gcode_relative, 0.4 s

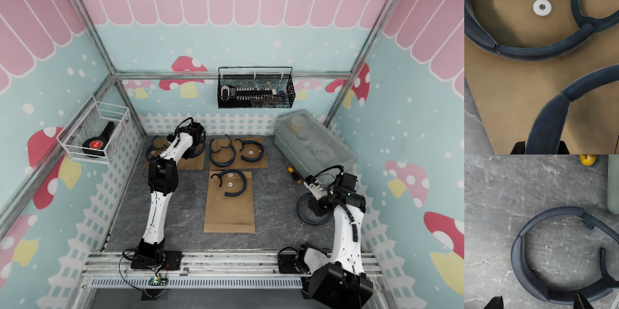R 204 -352 159, 41 8 -91, 47 -87 14, 48. L 516 280 78, 25 49 -84, 92 -39 5, 20. Camera -151 -6 914, 63 1 -78, 2 -100 1

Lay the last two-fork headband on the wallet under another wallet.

T1 G91 G1 X-12.0 Y-9.9 Z-6.8 A-1.5 B-0.4 C3.0 S47.5
T2 G91 G1 X0.1 Y0.1 Z-15.9 A0.4 B-0.1 C0.6 S0.0
